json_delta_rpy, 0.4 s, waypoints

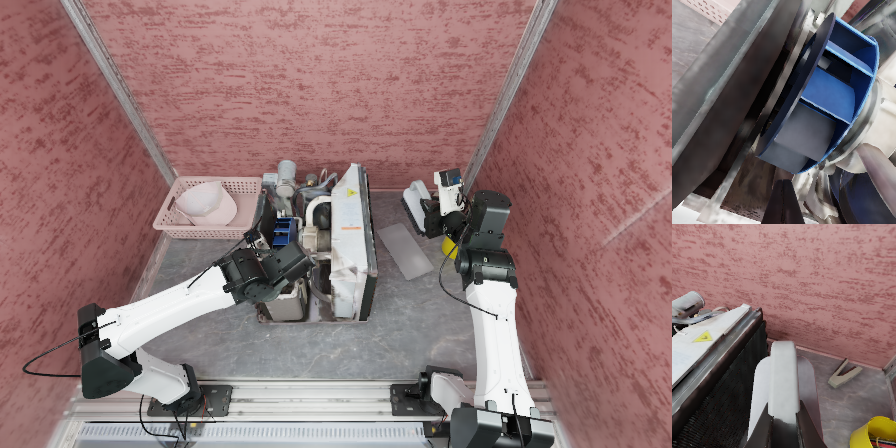R 356 -280 364, 90 31 -30, 34 -94 3, 16. L 258 78 224, 65 7 -76, 40 -87 27, 0. Camera -121 -68 885, 62 0 -79, 0 -100 0

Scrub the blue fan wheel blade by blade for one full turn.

{"right": {"position": {"x": 5.1, "y": 81.9, "z": 54.7}, "rotation": {"roll": 1.0, "pitch": 1.0, "yaw": 15.4}, "grip": 0.00}, "left": {"position": {"x": 0.1, "y": 0.3, "z": -0.2}}}
